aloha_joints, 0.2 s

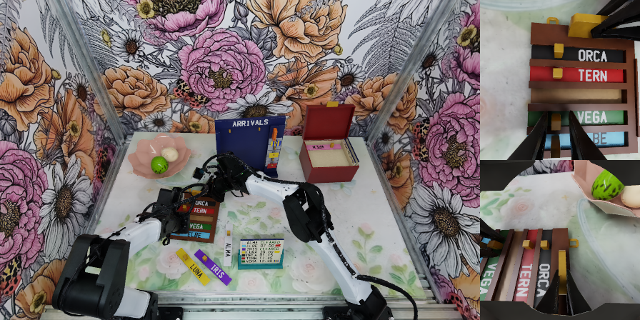R joints 41 149 121 -19 -33 -30, 420 179 33, 8 77 -63, 99 -10 0, 10. L joints -10 82 33 -13 2 -6, 300 247 29, 47 -11 -88, -10 -99 7, 27. Camera -140 58 887, 65 -2 -76, -1 -100 2
[-0.171, 1.428, 0.579, -0.225, 0.027, -0.101, 0.30, 0.714, 2.606, 2.104, -0.337, -0.572, -0.530, 0.11]

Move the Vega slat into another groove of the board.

[-0.176, 1.429, 0.575, -0.227, 0.016, -0.112, 0.30, 0.716, 2.605, 2.100, -0.330, -0.553, -0.510, 0.00]
